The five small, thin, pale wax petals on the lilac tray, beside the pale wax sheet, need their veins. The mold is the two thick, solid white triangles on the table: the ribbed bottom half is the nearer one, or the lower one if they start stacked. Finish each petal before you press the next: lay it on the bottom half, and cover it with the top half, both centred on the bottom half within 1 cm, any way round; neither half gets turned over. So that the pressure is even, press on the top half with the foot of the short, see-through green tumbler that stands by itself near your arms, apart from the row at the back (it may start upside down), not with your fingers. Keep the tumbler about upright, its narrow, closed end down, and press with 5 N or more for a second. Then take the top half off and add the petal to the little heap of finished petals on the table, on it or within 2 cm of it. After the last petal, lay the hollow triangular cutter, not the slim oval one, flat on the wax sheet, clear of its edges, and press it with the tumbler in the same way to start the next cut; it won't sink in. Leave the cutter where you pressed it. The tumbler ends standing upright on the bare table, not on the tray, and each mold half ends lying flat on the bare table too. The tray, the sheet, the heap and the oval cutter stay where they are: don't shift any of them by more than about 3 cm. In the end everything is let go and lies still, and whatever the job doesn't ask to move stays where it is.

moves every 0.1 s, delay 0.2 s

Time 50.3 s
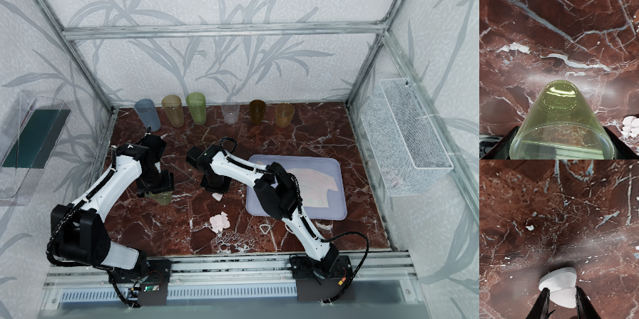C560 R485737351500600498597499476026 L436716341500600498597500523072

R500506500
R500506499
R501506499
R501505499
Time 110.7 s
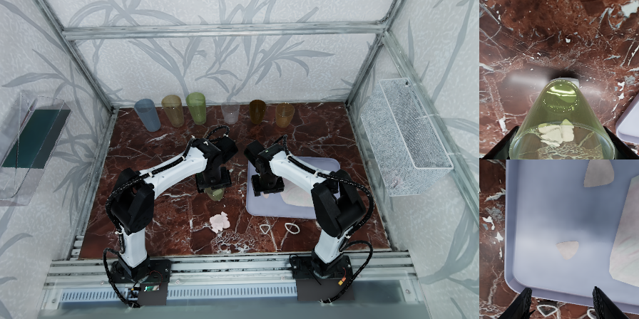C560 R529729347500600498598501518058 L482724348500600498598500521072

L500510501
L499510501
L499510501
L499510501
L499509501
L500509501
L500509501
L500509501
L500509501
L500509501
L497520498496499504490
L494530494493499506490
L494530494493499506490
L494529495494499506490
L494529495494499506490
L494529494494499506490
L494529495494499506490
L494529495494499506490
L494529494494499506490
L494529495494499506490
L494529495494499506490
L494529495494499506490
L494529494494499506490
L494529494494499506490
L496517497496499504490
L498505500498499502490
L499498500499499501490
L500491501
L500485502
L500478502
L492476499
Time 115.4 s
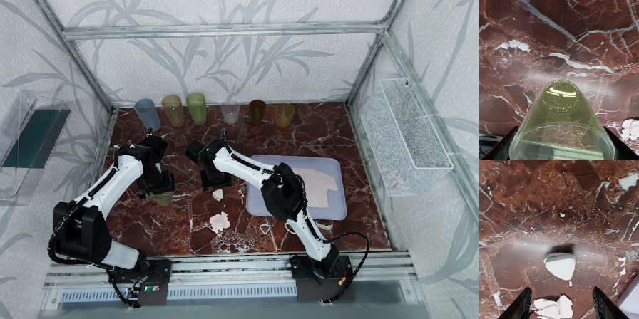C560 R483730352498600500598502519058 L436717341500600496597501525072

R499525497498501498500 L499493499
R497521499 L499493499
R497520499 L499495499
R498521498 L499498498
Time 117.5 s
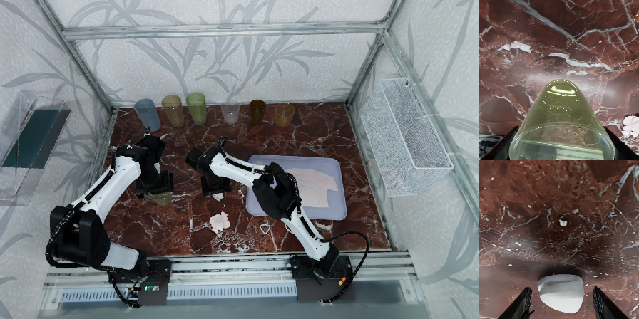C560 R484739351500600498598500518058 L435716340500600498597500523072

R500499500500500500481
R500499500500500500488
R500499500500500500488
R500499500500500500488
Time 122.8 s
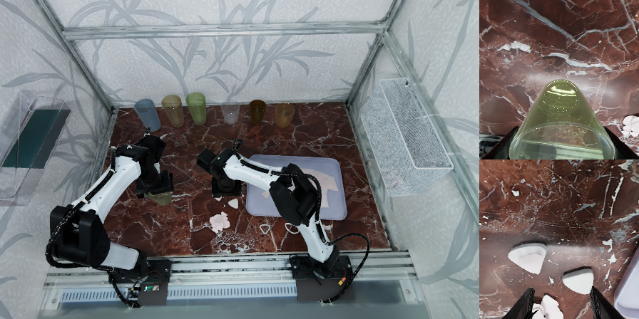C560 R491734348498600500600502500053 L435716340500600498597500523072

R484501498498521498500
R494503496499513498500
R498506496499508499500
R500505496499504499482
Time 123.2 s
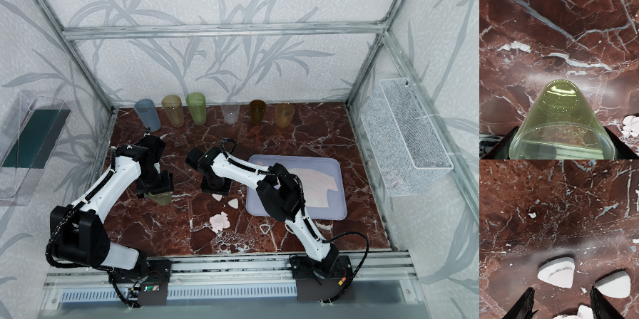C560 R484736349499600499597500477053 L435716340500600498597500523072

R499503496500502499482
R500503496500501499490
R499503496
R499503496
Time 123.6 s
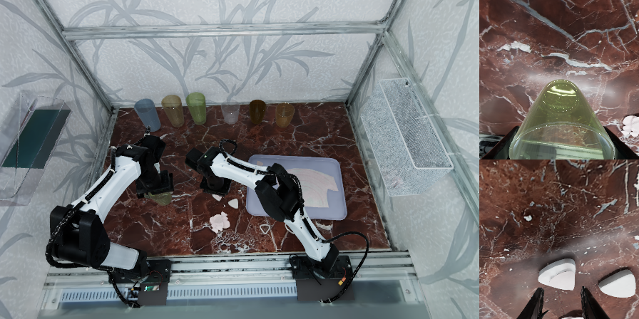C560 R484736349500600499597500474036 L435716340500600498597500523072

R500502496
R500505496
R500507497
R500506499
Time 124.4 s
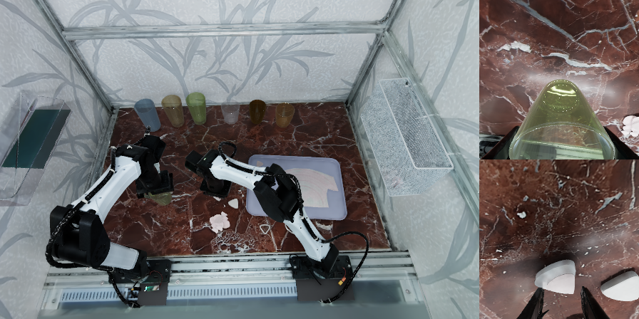C560 R484739348500600498597499474036 L435716340500600498597500523072

hold
R499502499
R498504497
R498506497
R499507498
R500507500
R500507500
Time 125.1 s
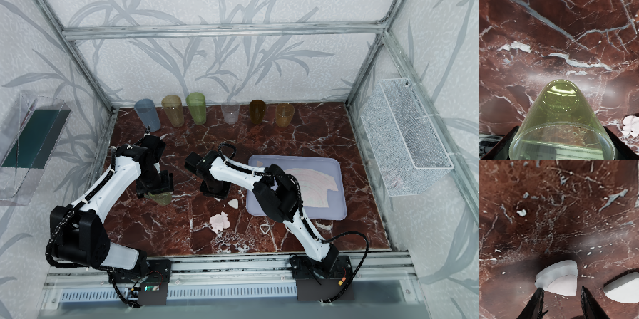C560 R484740347500600499597499474036 L435716340500600498597500523072

R500505500
R501505500
R501505500
R501505500
R501505500
R501505500
R501505500
R501505500
R501505500
R501505500
R501505500
R501505500
R501505500
R501505500499500500482
R501505500499500500482
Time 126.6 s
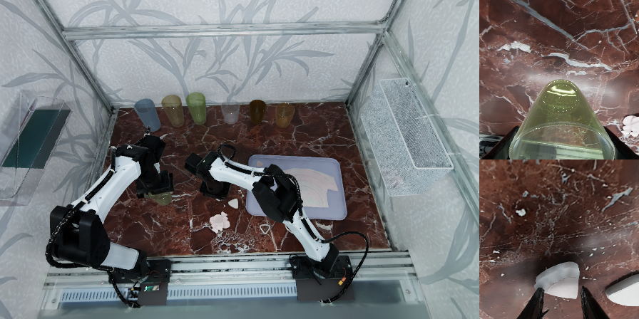C560 R483740347500600499597500474032 L435716340500600498597500523072

R503505499499500499490
R504505497498500498493
R504504497498500498493
R504504498498500498493
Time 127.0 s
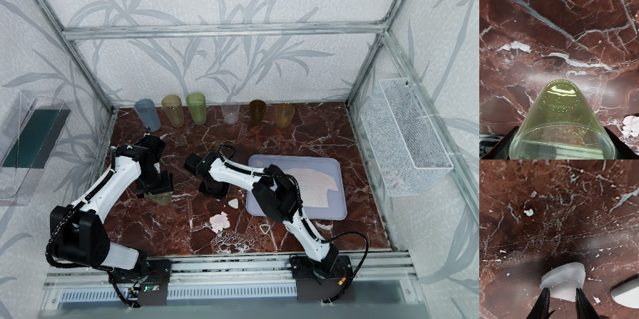C560 R483740348499600500597501475026 L435716340500600498597500523072

R504504497
R503504497
R503504497
R503504497
R503491497
R503478497
R503470492499496499490
R503463488499492500490
R496461480502481503490
R491459472503472507490
R488460463504464509490
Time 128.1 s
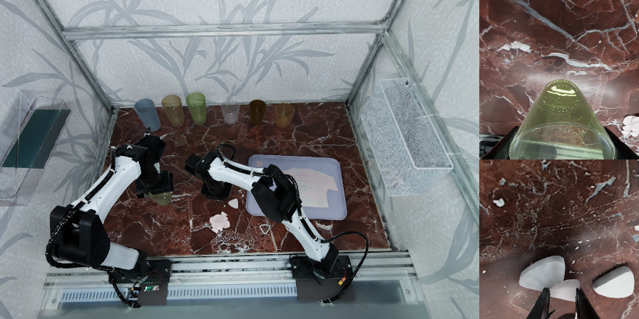C560 R487740344508600494597491479025 L435716340500600498597500523072

R488462461504461510490
R486466465504461512490
R484470467504461513490
R482476476505467513490
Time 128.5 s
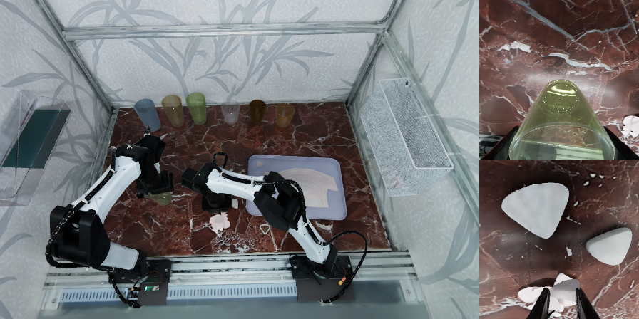C560 R489737329512599493598489515025 L435716340500600498597500523072

R481481484505473514490
R480484496505483514490
R480485504505491514490
R478482508505495514490
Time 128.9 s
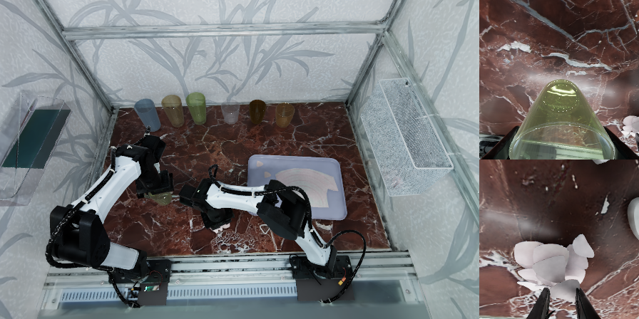C560 R490739319513599493590491543026 L435716340500600498597500523072

R478483509505497514490
R478485509505497513490
R478487509505498513490
R478488509505498513490
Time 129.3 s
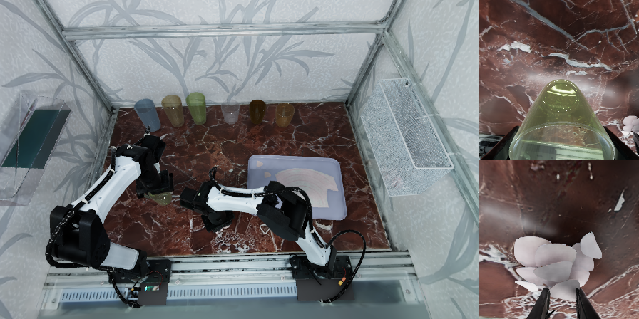C560 R490740319512599494589492545026 L435716340500600498597500523072

R479489508505498512490
R480490508505498512490
R480491508505498512490
R480491509505498512490
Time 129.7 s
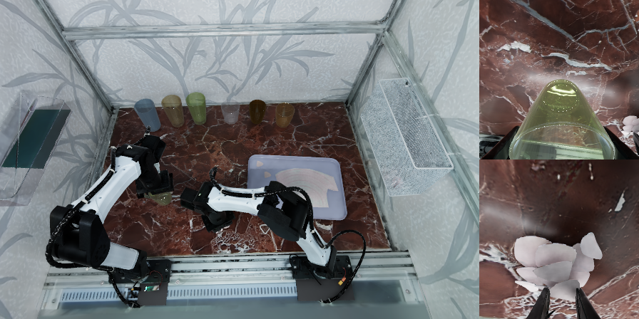C560 R490740319511599494589492545026 L435716340500600498597500523072

R480491508504498511490
R480491508504498511490
R480491508504498511490
R479491508504498511490
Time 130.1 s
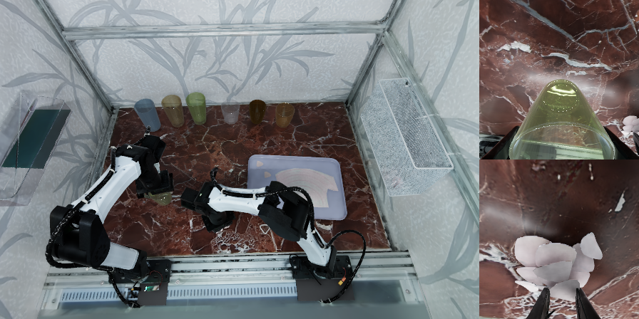C560 R490740319511599494589493545026 L435716340500600498597500523072

R480491508504498511490
R480491508504499511490
R480491508504499511490
R480491508504499511490
R479491508504499511490
R479491508504499511490
R480491508504498511490
R480491508504499511490
R500500500500500500490
hold
R498500501
R498500501
R498500501
R498500501
R498500501
R498500501
R498500501
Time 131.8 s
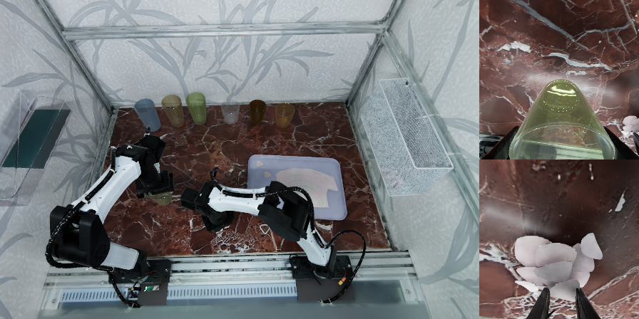C560 R490740319511599494589493545026 L435716340500600498597500523072

R498500501
R498500501
R498500501
R498500501
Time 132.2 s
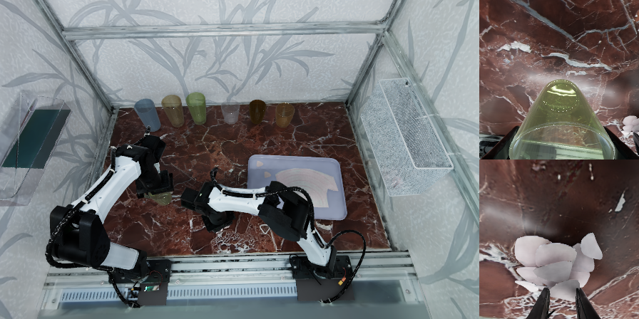C560 R490740319511599494589493545026 L435716340500600498597500523072

R498500501
R498493501501499503490
R497486501502499505490
R493485504503499507490
R490484506504499509490
R487483507504498510490
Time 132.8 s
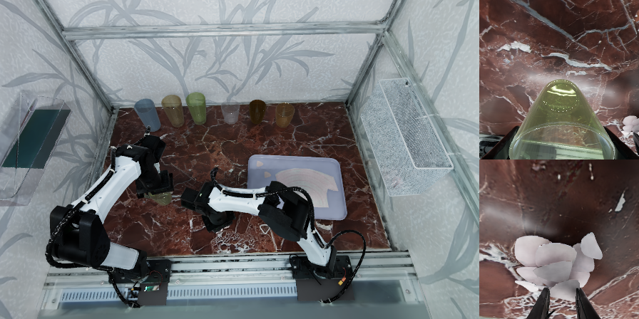C560 R490740319510599495589493545026 L435716340500600498597500523072

R485482508505498511490
R485482508504498511490
R483484509504499511490
R481486510504499510490
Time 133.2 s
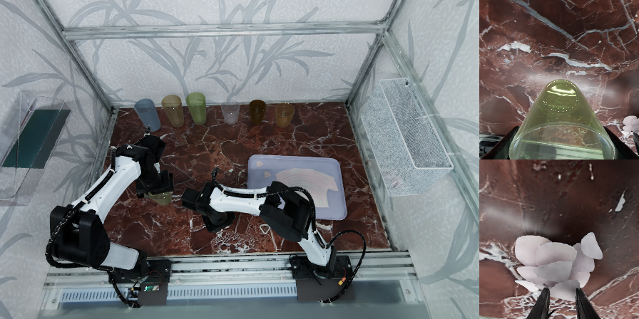C560 R490740319509599495589494545026 L435716340500600498597500523072

R478488511504499510490
R478488511504499510490
R478488511504499511490
R478488511504499511490
R478488511504499510490
R478488511504499510490
R478488511504499511490
R480488510504499510490
R484489508503499508490
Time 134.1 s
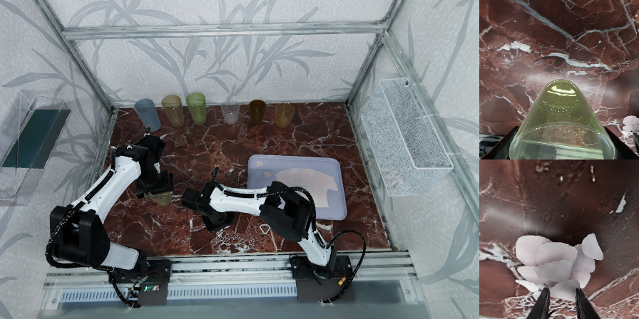C560 R488740320506600496589496546026 L435716340500600498597500523072

R491489504502500505490
R497491500
R502493498
R502494498
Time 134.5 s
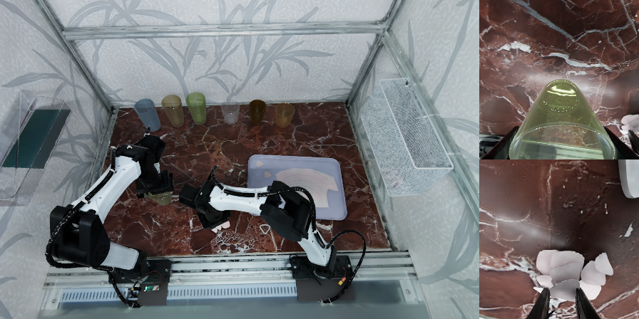C560 R484739322500600499589500546026 L435716340500600498597500523072

R503494498
R503494498
R503495498
R502498498
R502501498
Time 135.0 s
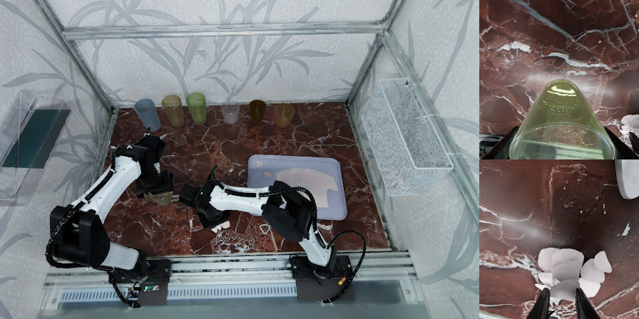C560 R484737322499600499589501546026 L435716340500600498597500523072

R502502499
R501502499
R500502499
R500502499
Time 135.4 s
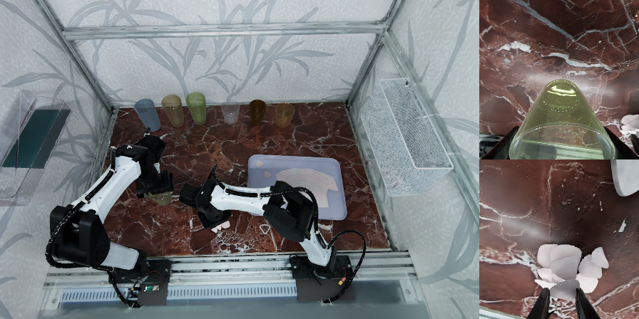C560 R484736322500600499589501546026 L435716340500600498597500523072

R500502500
R501502500
R501502500
R500502500
R500502500
R500502500500500500514
R500502500500500500511
R500502500500500500508
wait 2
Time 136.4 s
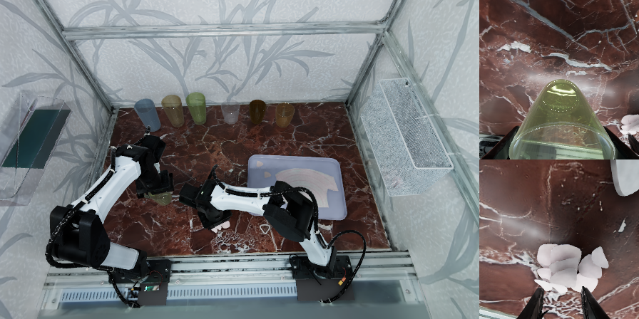C560 R484736322500600499589501546036 L435716340500600498597500523072

hold
R500496500
R500490500
R506487503500499500506
R511484507500499500506
R521482515500498501500
R531481522501496501500
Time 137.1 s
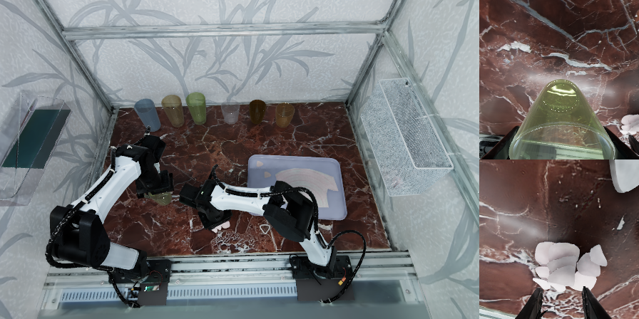C560 R486736322501600498589500546041 L435716340500600498597500523072

R534484521500495501500
R536489521500494500500
R536494521500492500500
R532496518500492500500
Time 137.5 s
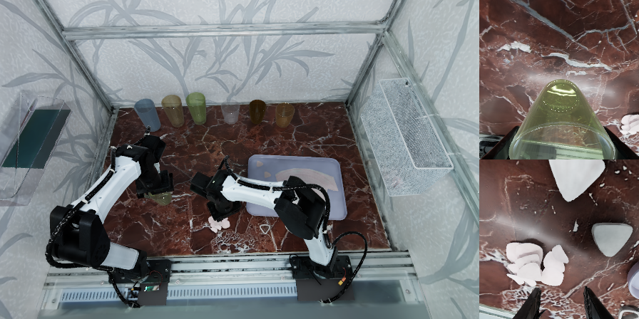C560 R496732330501600498589500546041 L435716340500600498597500523072

R532495521501492501500
R531495523502491502500
R529495521502492502500
R530495523502492502500
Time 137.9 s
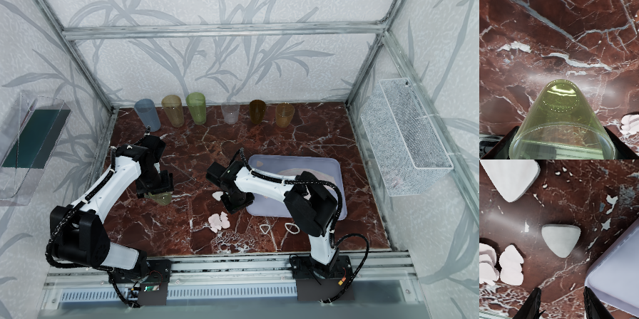C560 R508733337502600497588500548041 L435716340500600498597500523072

R531495524502491502500
R528495521502491502500
R530495522502491502500
R531496522502491502500
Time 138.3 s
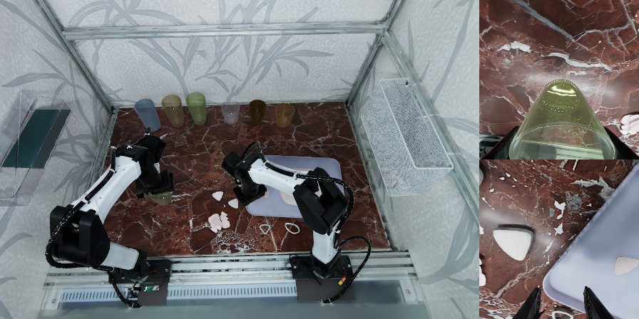C560 R517733343502600496586500550041 L435716340500600498597500523072

R529496521502491502500
R525501518502492502500
R518506514502492502500
R511505509502493501500
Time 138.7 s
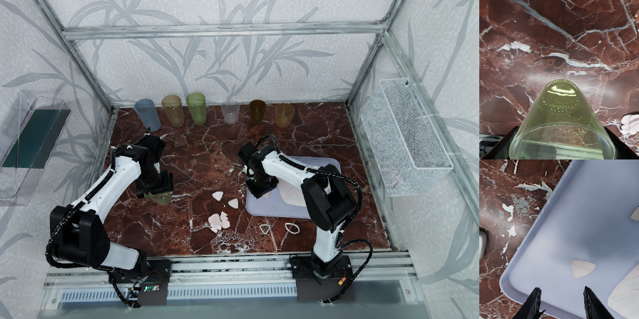C560 R527733350501600497585501553041 L435716340500600498597500523072

R505508506502494501500
R500510504502496501500
R500513503501497501500
R500514502
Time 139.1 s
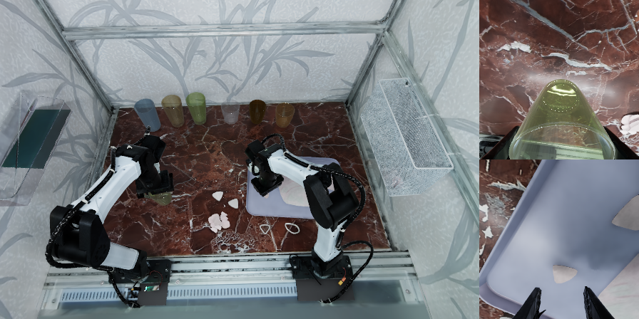C560 R529736352500600498583501556041 L435716340500600498597500523072

R500514503
R500512502
R500512501
R501512501
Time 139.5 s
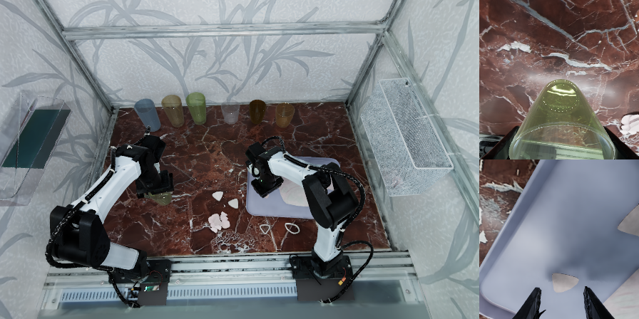C560 R529739352500600499582501557041 L435716340500600498597500523072

R501513500
R501513500
R501510501
R501507501
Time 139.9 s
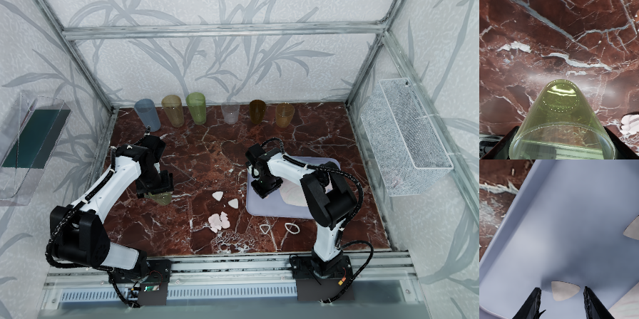C560 R529741352499600499582501557041 L435716340500600498597500523072

R501505500
R502505499
R502505499
R502505499
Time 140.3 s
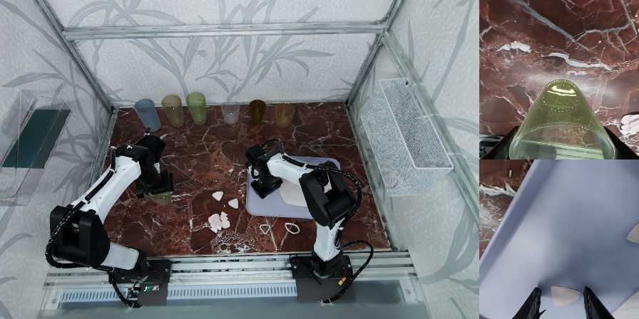C560 R529741352499600499582501557041 L435716340500600498597500523072

R501503499
R501503500
R501503500
R501503500
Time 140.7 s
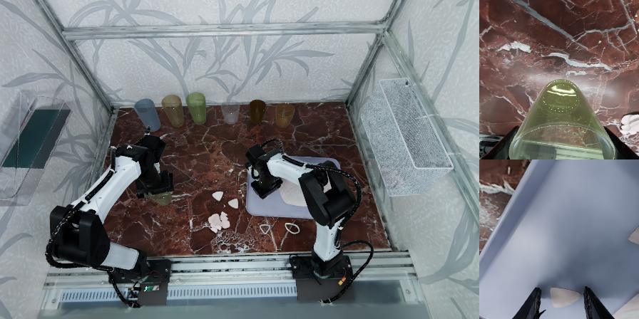C560 R529742352499600499582501558041 L435716340500600498597500523072

R501503500
R501503500
R501503500
R501503500
R501503500
R501503500
R501503500499500500476
R501503500499500500476
R499503498499500500487
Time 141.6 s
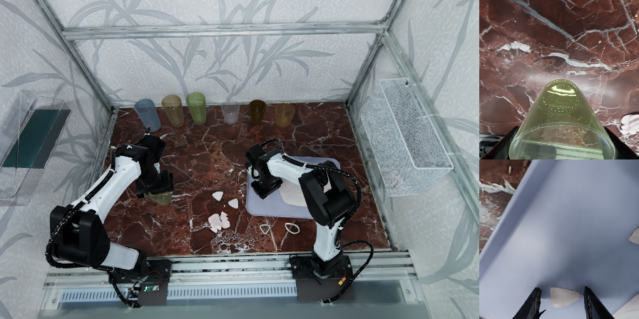C560 R529742353500600499582501558032 L435716340500600498597500523072

R499503498499499499493
R499503498499499499493
R499502498499500500493
R499502498
R499503498
R499502498
R499502498
R499489498
R499476498
R492469498499499500490
R484462500
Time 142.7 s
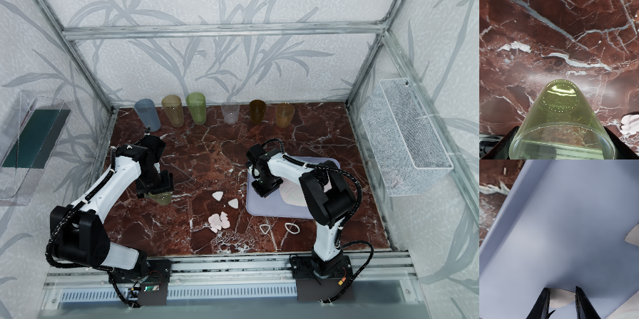C560 R530741352500600498582501558026 L435716340500600498597500523072

R465468502502497501490
R450477499501496500490
R441487497500496500490
R441492497499497499490
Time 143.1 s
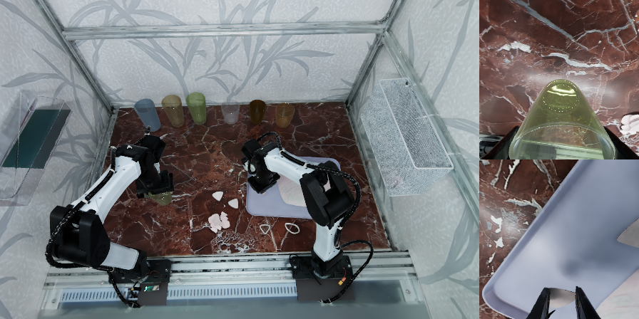C560 R518734354499600499578502563026 L435716340500600498597500523072

R443491498500499499490
R443488500501500500490
R442487500501500500490
R443487499501499500490
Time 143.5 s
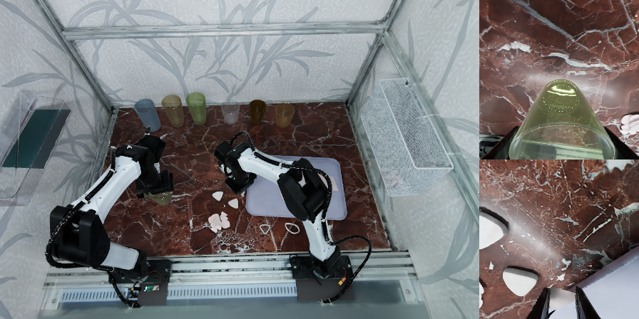C560 R498736354500600498574502568026 L435716340500600498597500523072

R455490498
R469493496500501499490
R488496495499502498490
R496498497
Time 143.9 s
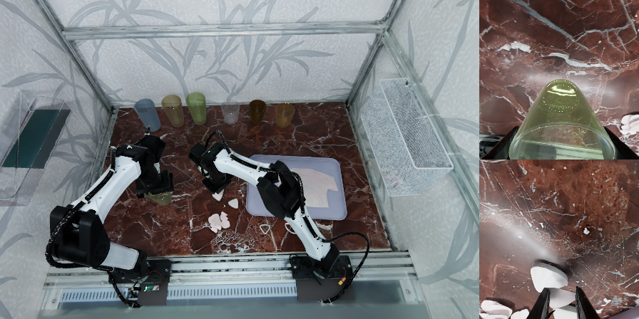C560 R482737353499600498571502571026 L435716340500600498597500523072

R500497498
R499495499
R499495500
R499496500
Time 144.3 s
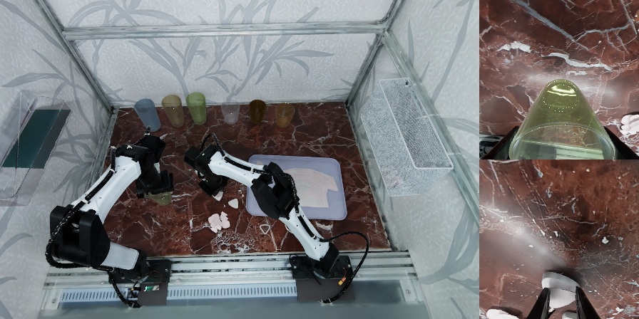C560 R482739353501600497571501571026 L435716340500600498597500523072

R499497499
R499498499
R499497500
R499495500
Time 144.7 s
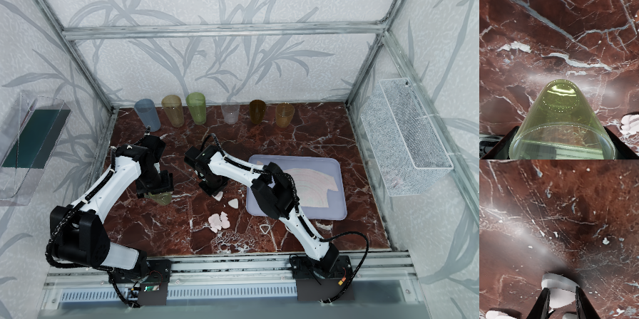C560 R482740352501600497571501571026 L435716340500600498597500523072

R499494500
R499494500
R499493500
R498494500
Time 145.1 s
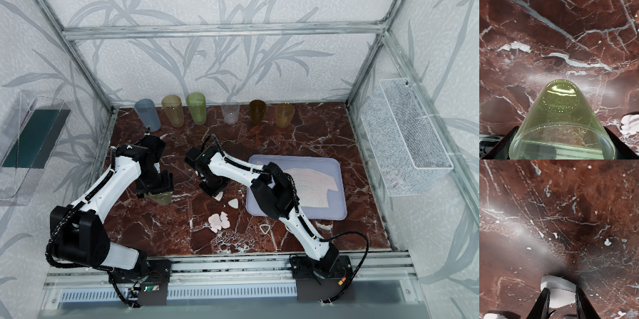C560 R482740352501600497571501570026 L435716340500600498597500523072

R499494500
R499494501
R499494501
R499494501
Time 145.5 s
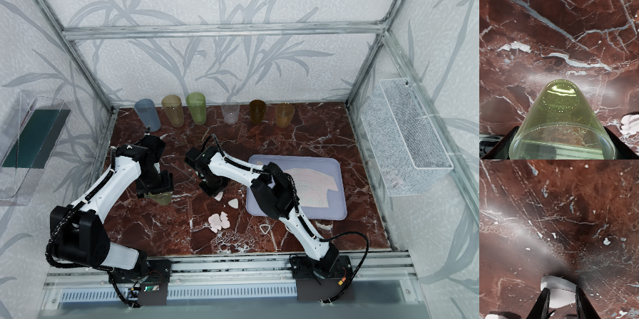C560 R482740352501600497573501569026 L435716340500600498597500523072

R500494501
R500494501
R500495501
R500490500
R501486498
R501486498
R501489499
R500496499
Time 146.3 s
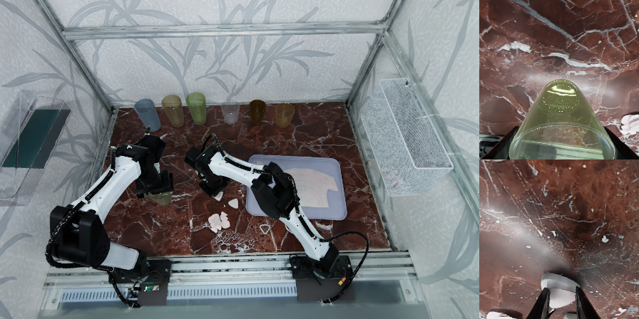C560 R482738352500600497573501569026 L435716340500600498597500523072

R500502499
R500505500
R500505499
R500504500
R499503500
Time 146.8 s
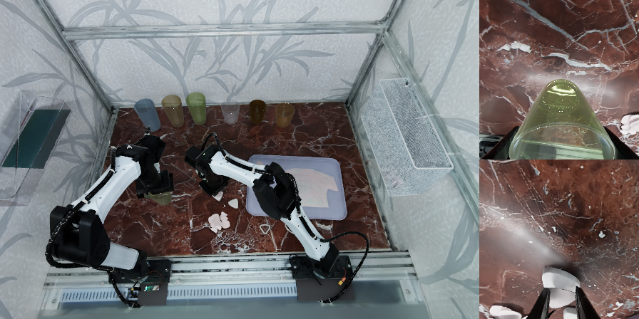C560 R482738352501600497573501569026 L435716340500600498597500523072

R499502500
R499502500
R499502500
hold
